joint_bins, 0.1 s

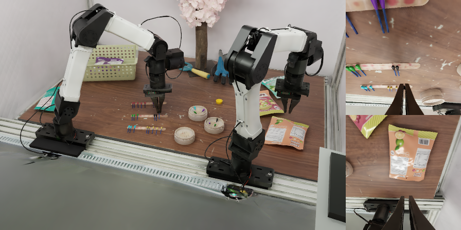R joints -29 79 65 -74 -1 -30, 204 -415 139, 4 1 -100, 1 -100 -1, 11. L joints -47 112 77 -58 11 -64, 213 35 44, -17 -9 -98, 31 -95 4, 4. Camera -916 -390 828, 79 26 -56, 31 -95 0

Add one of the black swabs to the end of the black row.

128 128 128 128 128 128 31 128 130 128 130 126 128 7
